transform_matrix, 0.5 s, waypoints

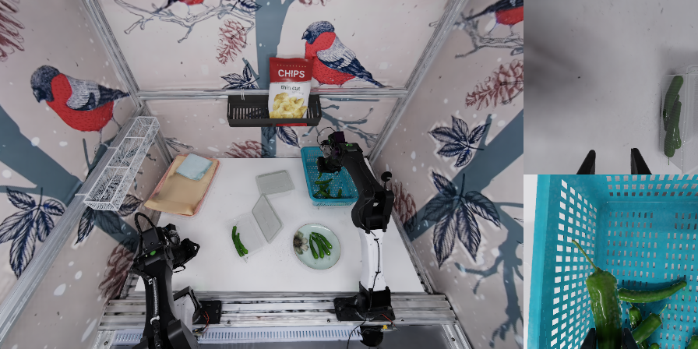R 558 -237 127, 40 16 -90, 6 -99 -15, 16. L 196 316 89, 50 -29 -82, 35 -80 49, 26. Camera -107 60 898, 64 -1 -77, -2 -100 0
right matrix: 0.913 0.061 0.404 0.558 -0.006 -0.987 0.161 -0.237 0.408 -0.149 -0.901 0.127; gripper: 0.016
left matrix: 0.794 0.347 0.499 0.196 0.530 -0.798 -0.288 0.316 0.298 0.493 -0.817 0.089; gripper: 0.026

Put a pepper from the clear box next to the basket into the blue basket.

right matrix: 0.934 0.064 0.353 0.567 -0.002 -0.983 0.183 -0.250 0.358 -0.172 -0.918 0.053; gripper: 0.014
left matrix: 0.792 0.350 0.500 0.197 0.532 -0.798 -0.283 0.315 0.300 0.491 -0.818 0.090
